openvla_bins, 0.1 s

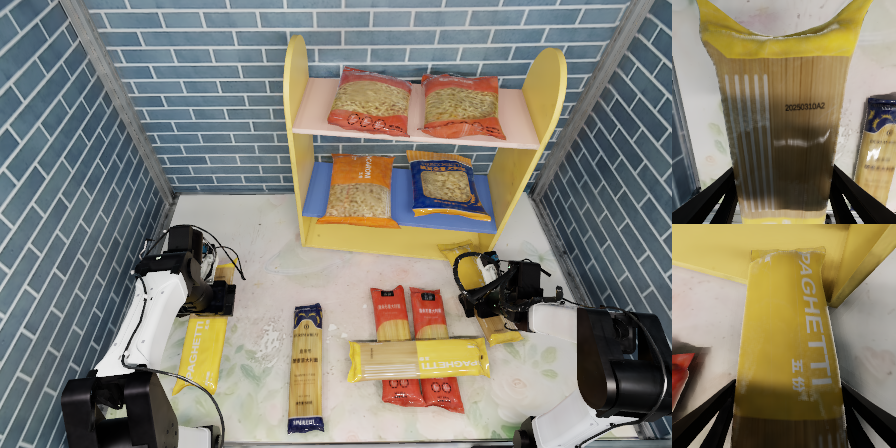R 364 181 975, -14 2 99, 98 -15 15, 91. L -271 182 835, 0 44 90, 100 -2 1, 79. Camera 882, -1 -64 -77

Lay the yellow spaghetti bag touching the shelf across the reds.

128 128 128 128 128 127 255 128 128 128 128 128 128 190
